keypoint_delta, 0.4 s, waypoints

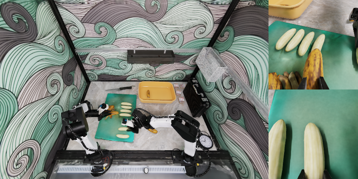R -47 862 326, -68 73 -1, 6 7 100, 23. L -197 796 429, 85 45 27, 28 4 -96, 16. Camera 892, 0 76 65, 100 0 0

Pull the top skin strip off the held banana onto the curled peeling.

R496480473484487519487485510 L466500555490509518488512507
